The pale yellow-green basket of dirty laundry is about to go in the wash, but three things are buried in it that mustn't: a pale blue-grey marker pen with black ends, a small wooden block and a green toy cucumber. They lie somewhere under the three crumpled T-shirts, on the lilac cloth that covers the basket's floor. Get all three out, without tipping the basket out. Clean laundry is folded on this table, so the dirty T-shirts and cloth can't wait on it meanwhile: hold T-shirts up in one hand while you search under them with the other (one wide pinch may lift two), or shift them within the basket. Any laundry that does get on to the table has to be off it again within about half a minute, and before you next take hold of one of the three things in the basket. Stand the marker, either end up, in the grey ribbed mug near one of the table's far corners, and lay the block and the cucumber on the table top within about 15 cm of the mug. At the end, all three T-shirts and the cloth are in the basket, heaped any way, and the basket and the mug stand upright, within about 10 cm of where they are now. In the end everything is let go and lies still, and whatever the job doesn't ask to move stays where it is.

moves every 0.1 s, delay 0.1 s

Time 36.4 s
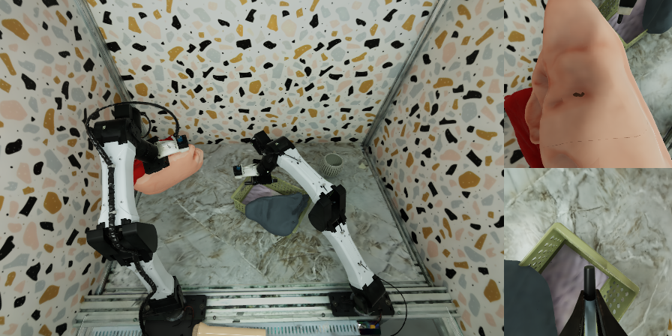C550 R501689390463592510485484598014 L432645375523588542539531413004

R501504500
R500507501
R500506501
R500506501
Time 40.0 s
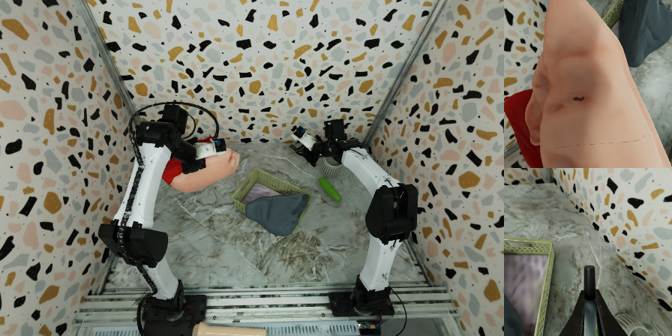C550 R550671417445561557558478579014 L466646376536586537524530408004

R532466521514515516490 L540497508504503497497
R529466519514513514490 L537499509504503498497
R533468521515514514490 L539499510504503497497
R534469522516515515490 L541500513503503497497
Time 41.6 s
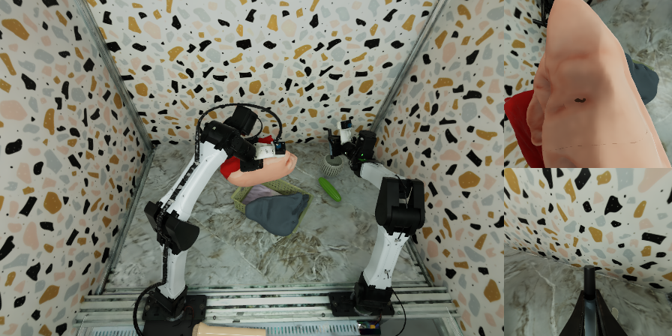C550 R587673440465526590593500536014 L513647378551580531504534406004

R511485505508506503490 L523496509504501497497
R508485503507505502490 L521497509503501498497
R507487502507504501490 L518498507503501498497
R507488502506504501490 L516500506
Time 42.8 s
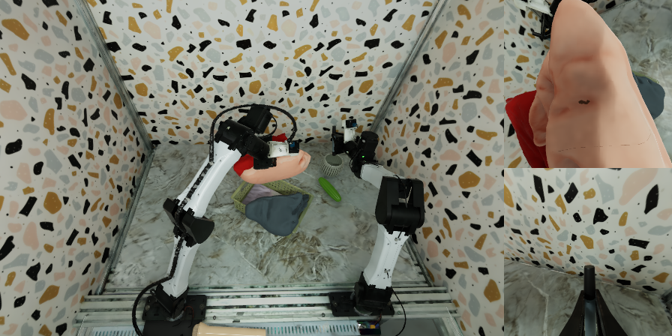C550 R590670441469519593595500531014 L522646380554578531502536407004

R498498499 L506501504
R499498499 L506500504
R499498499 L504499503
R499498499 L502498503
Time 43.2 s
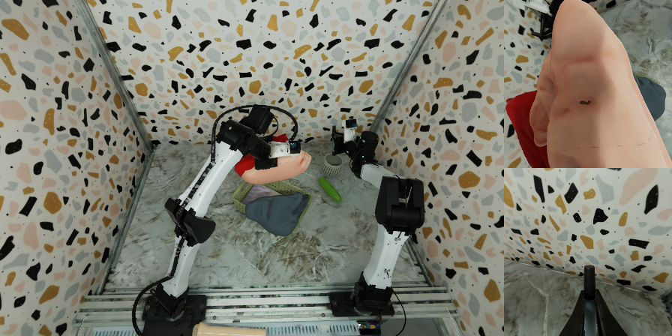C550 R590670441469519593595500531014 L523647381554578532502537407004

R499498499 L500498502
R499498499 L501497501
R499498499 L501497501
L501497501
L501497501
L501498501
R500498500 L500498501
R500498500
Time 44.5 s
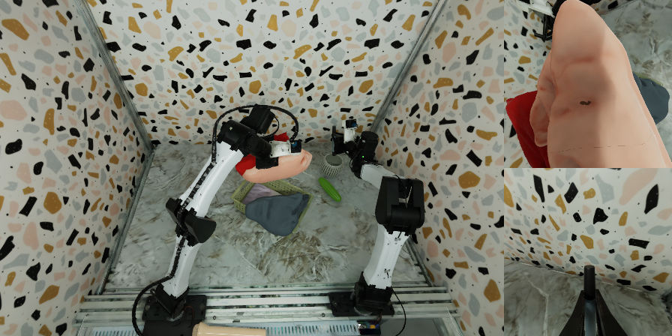C550 R590670441469519593595500531014 L524648382554578532502537407004

R504525496 L494532499493508504497
R506528497 L492528499494510503497
R507529499503501500490 L494527499494511502497
R506533499 L496536497492511503497
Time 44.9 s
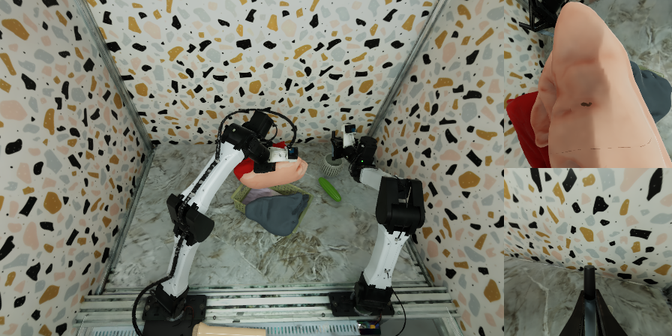C550 R591676439470520593595500530014 L521657383552582525495532405004

R505538501 L498546497489509505497
R504541502 L502554498487507507497
R504533502 L503544498488506505497
R503532502 L502544497487504506497
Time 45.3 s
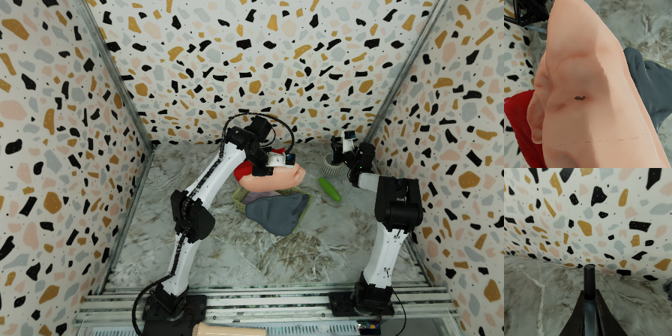C550 R592683438471519594595500530014 L521670384548586516488524404004

R502531502 L501538495488503506497
R501528502 L499528495490503505497
R501527501 L498533494490502506497
R500522501 L497537494489502507497
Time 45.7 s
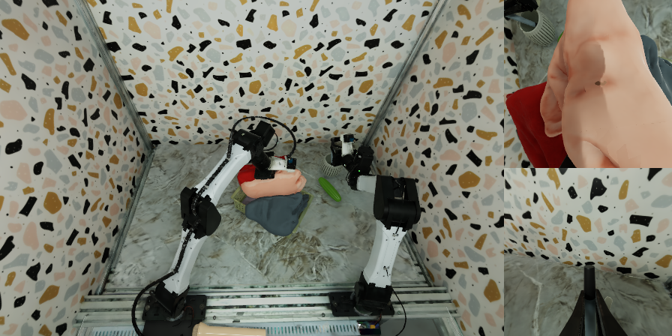C550 R592687438471518594596500530014 L523676385547588510487518403004

R501518502 L496539495489502508497
R501519502 L495535496490502507497
R501520501 L493534495491501508497
R500518501 L492531494491501508497
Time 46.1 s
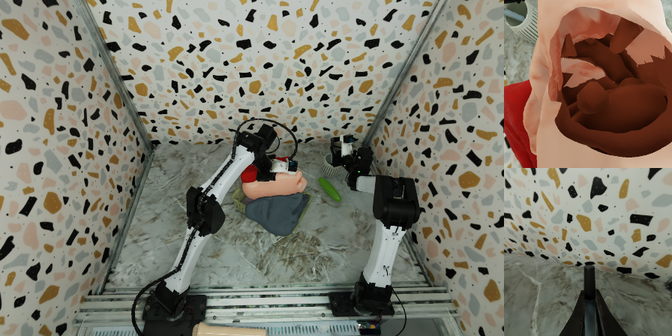C550 R593688438471518594595500530014 L524681385546589506486514402004

R500511500 L492530494492501508497
R499503500 L492527494492501507497
L492522492492501507497
L492520492492501506497
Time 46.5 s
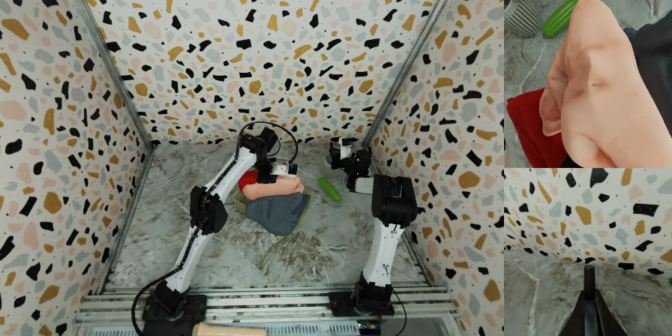C550 R593691438470519594595500530014 L524686386543590503485511402004

L492520492492501506497
L491518490492501506497
L491514491494501505497
R500501500499500500540 L491511491494501505540
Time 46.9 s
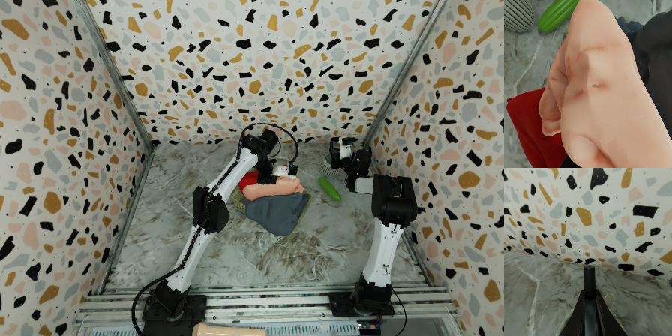C550 R592691438470518594595500530014 L524689386542591502485509402004

R500501500499500500540 L492511491494501505540
R500501500499500500540 L492509491494501504540
R500501500499500500517 L491514489493501506540
R500501500499500500511 L490520488491501506540
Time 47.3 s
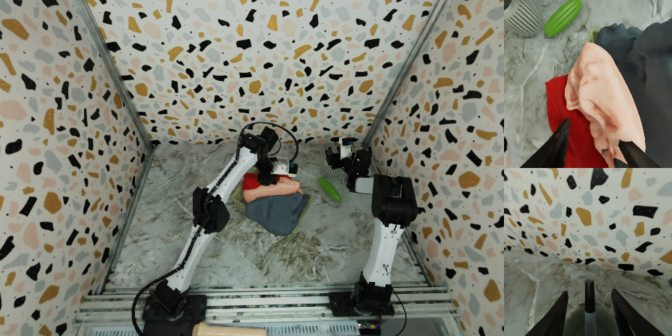C550 R592691438470518594595500530066 L525687386543590503485511402069

L491518489492501506526
L493513492494500504509
L495506495497500502500
L497500498
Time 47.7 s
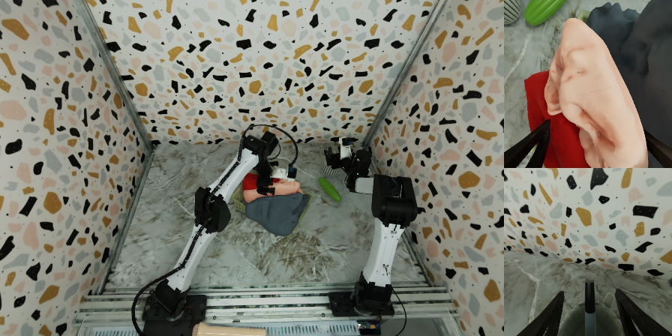C550 R592691438470518594595500530069 L523692384538592496483503401094

L498496500
L501489503503499498500
L501488503503500498500
L502488502503500498500
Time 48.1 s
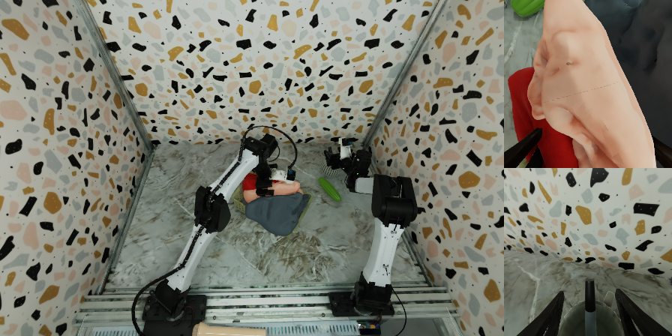C550 R592692438470519593595501530069 L522694383537593495484501401094

R500498500 L501488502503500498500
R500498500 L500492500
R500498500 L500494500
R500498500 L500497500
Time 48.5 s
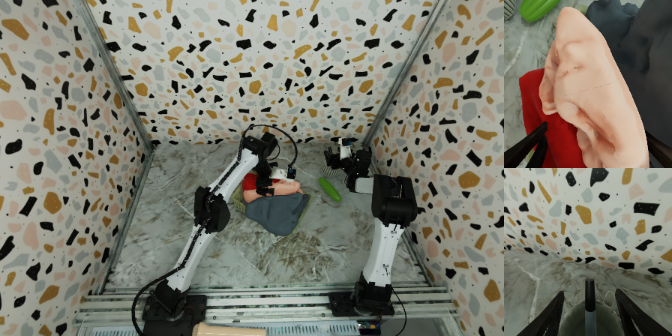C550 R592692438470519593595501530069 L522691384538592497484504401094

hold
L500505500
R500498500 L500505499
R500498500 L500505499
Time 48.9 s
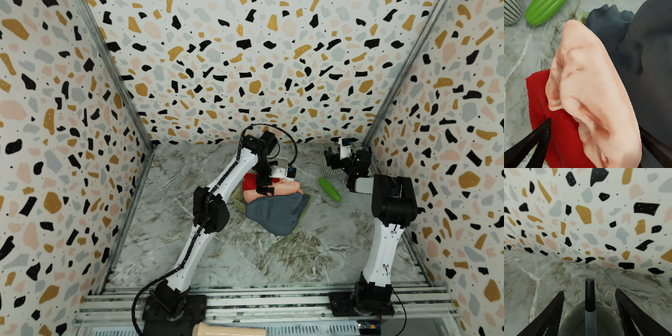C550 R592692438470519593595501530069 L522691384539592498484504401094

L500503500
hold
L501498501
hold
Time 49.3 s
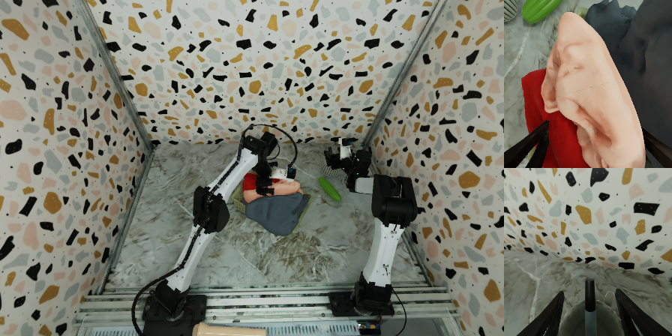C550 R592692438470519593595501530069 L522691384539592497484504401094

hold
hold
R504495488 L496488499502500499500
R508491475 L492475498504500497500
R511483464 L488461497506500495500
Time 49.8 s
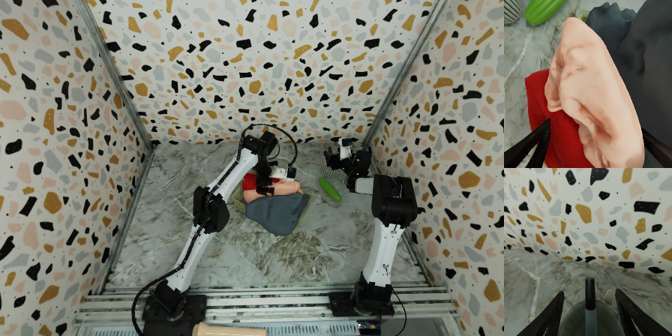C550 R593694435470522593595502530069 L522690383539592497484504401094

R513468462504500499500 L487449499509500493500
R509461469507499498500 L490451500509500492500
R507455471507499498525 L492453492507498494500
R505454471505498499525 L492456484504496496500
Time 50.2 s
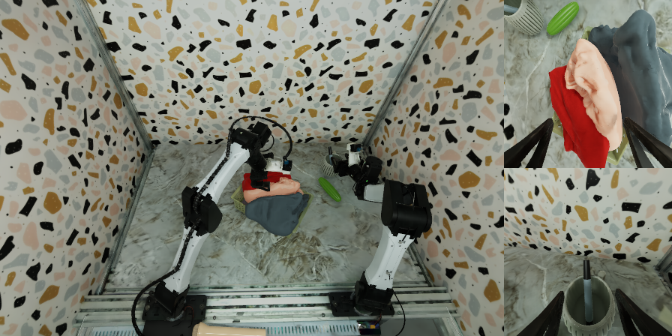C550 R598687424472521594596502529081 L517675383544590507486515402094

R504458476503498499513 L495465476500492500500
R502466483 L496474473498490502500
R499480488 L498485473495489504500
R498493491496499501500 L499493475494490505500
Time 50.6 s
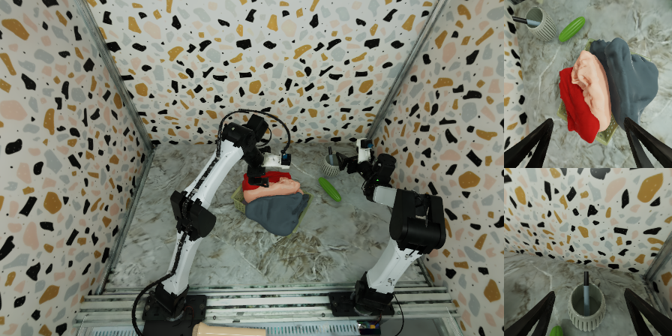C550 R600673419471516594596499530093 L516664377544589512492517402094

R499497493496499501500 L499498484495492504500
R500497495 L497498488497492503500
R500497496 L498494489498493502500
R499496497 L498492488498494502500
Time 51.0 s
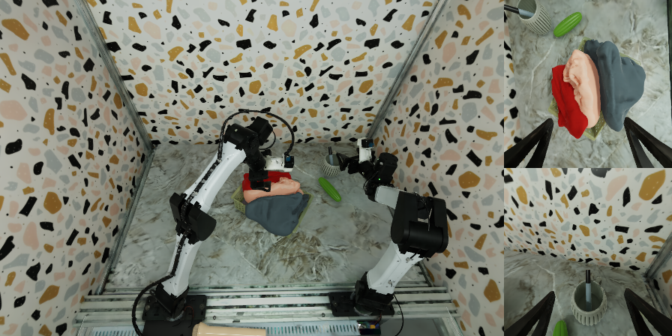C550 R600673418470519594595501530093 L515664373539591511498512401094

R499495497 L501492488499495502500
R499495498 L500492488499495502500
R499495498 L500492488499495502500
R500497499 L500491490499495501500
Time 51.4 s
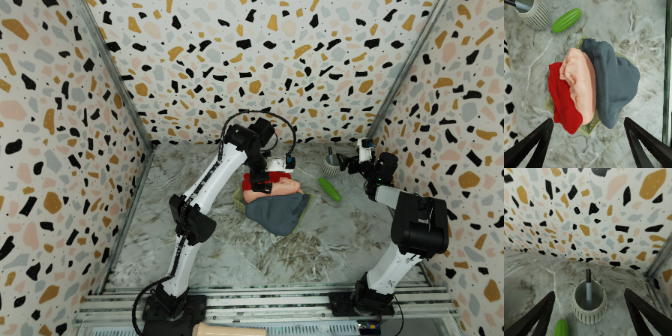C550 R599672417470519594595501530093 L515663371537593510502510401094

L500491493500496500500
L500492495
L500495496
L500495496
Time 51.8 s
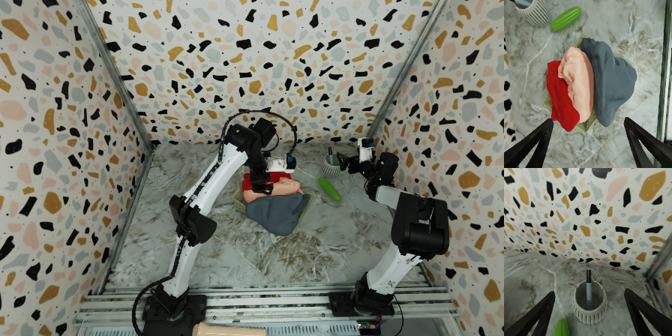C550 R599672417470519594595501530093 L515662370536593510504510401094

L500495496
L501496496
L501499498
L501502500
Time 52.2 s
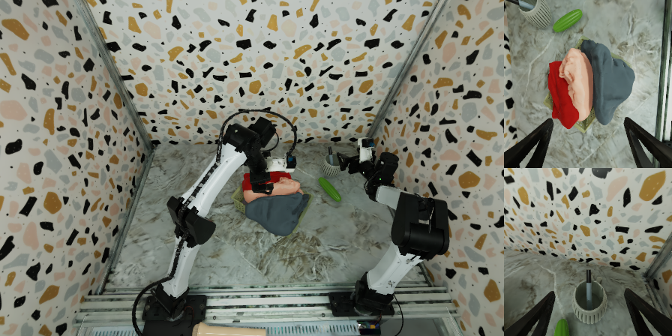C550 R599672417470519594595501530093 L515660368537592512505511401094

L501504501
L500504501
L500504501
L500503501
L501501502
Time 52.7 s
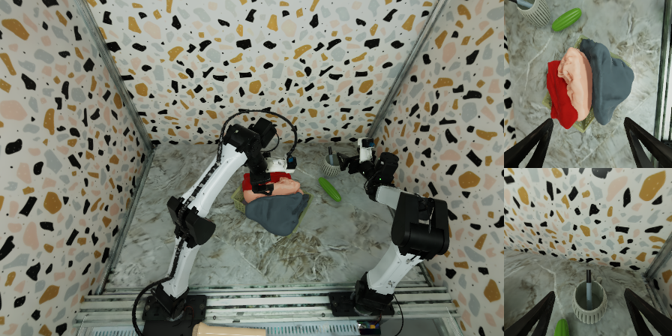C550 R599672417470519594595501530093 L515661368536593511505510401094

L501500502
L501500502
L501500502
R496501489498496498476 L506513496498501503500
R493502477495492495476 L511526491495501507500
R492503476495492495487 L511528490494501507500
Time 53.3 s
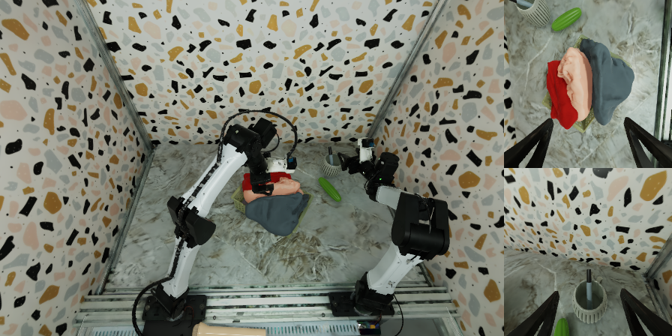C550 R599672415468520593595499532070 L516662367535593510504510401094

R488506468492489494500 L512537489493501508500
R484513462489485493500 L511546490491500510500
R485518465488486495500 L508542493493499509500
R484519461487485494500 L511539495495499507500
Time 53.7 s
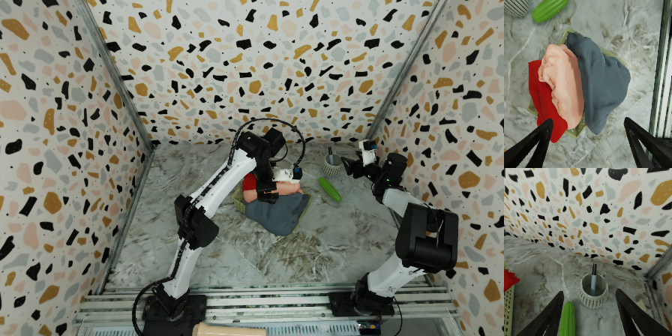C550 R598669406461526588590493542070 L520671363528596504502503400094

R481522457485483494500 L509539497495499506500
R482522461486485495500 L507533500496499504500
R482521457486484494500 L507535501497499503500
R481521455485483494500 L508539501497499503500
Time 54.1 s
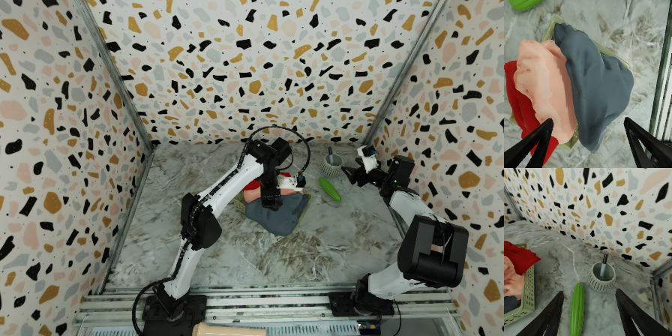C550 R594671396452537580584491554070 L522679363524597501502500400094

R483518460486485495500 L507534500498500503500
R482514458486484495500 L509531501
R481511455487483494500 L508533501
R483510460488485496500 L505531500
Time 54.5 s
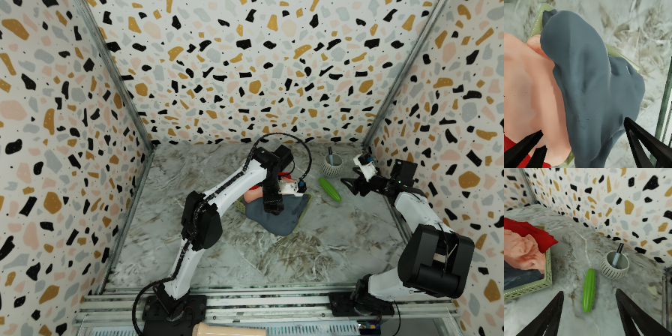C550 R591674385446549569575490566070 L524688362523597500502499400094

R482510456487484496500 L504520500
R481511452486482495500 L503510501
R483510457487484497500 L501508499
R482509453486484496500 L500508498
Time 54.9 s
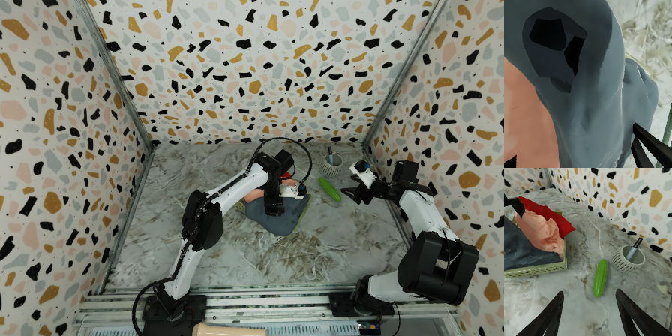C550 R588675374442559556564490576070 L525691363524597501502500400094

R481510450485483496500 L499509497497499502500
R484509456486486496500 L499509497497500502500
R485509456486486496500 L499509497498500502500
R486509455485487495500 L499508497498500502500
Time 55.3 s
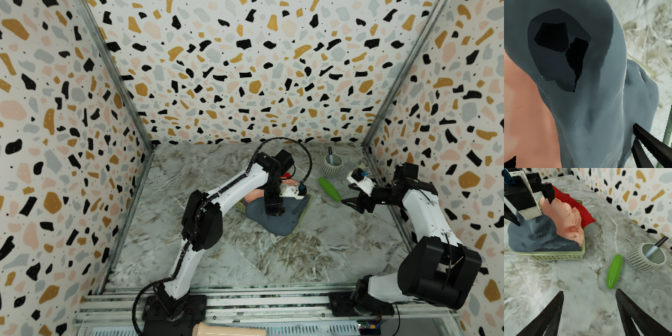C550 R585676364439566544553492585070 L525692363524597501503500400094

R488508464487490497500 L499507497498500502460
R490506474489493499500 L499506498498500502460
R492505483491496501500 L498504499499500501460
R493505487492497501500 L498502499499500501460
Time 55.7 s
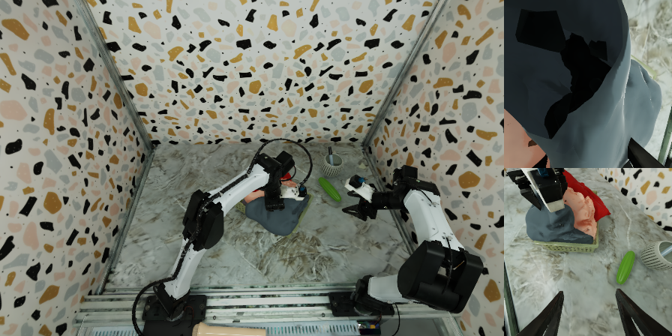C550 R584676358439570536546494588070 L525694363522597499502499400045

R494505489493498502500 L498500499499500501460
R494504490493498502500 L498499499499500501475
R495503491494499502500 L499499499499500500491
R496503494495499502500
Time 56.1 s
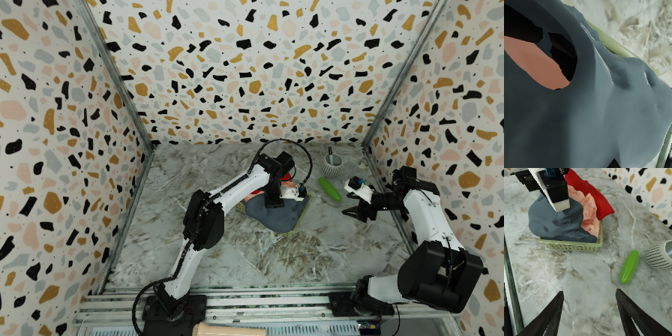C550 R583677356438571533545497589070 L525694363522598500503499400005

R498503497496500501500
R499503499
L499484498501500498496
L498469497503500496496
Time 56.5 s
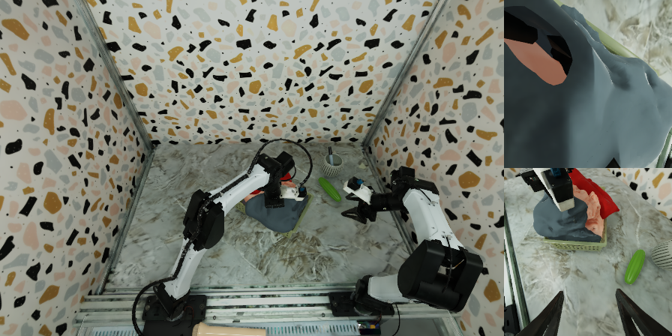C550 R582677355438572531544500590070 L525694363522598500503499400005

L498469497503500496497
L498457497505500494497
L498445497506500492497
L498444497507500492497
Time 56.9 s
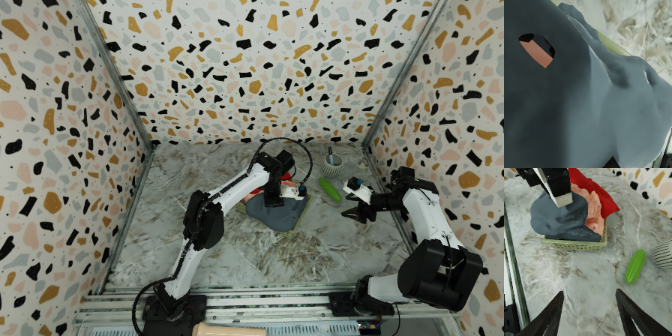C550 R582677355438572530544501590070 L524690362522598499503499400004

L497436496508500490497
L495431494509500490497
L495437495508500490497
L492434494509500489497
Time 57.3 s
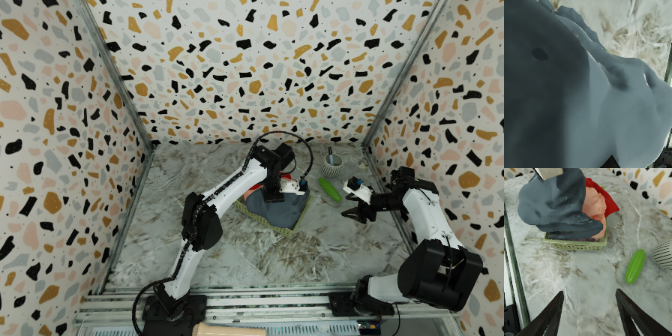C550 R582677355438572530545501589070 L524679362526597504503503400004

L487434493509500490497
L489441494508501490497
L485441496509501490497
L483445497509501490497
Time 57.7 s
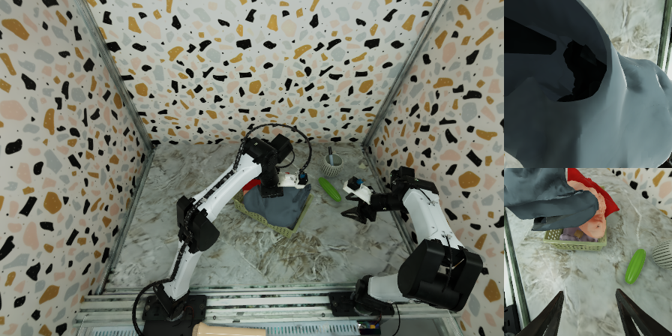C550 R582677355438572531545501589070 L521669361529596507503506400004

L483447498510501490497
L487452498510501490497
L489455497510502490497
L491458498509502490497
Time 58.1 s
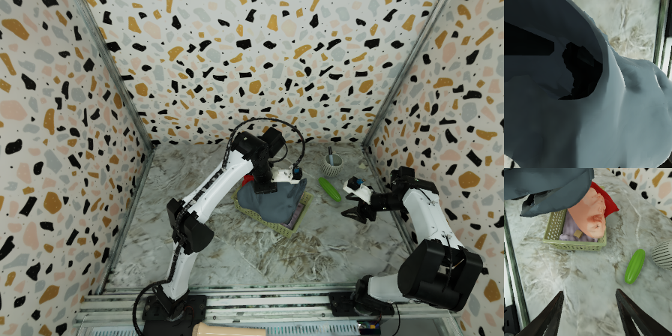C550 R582677355438572531545500589070 L516662360530595509504509400004

L492461499509502490497
L492463500509502491497
L494463499509502491497
L494463499509502491497
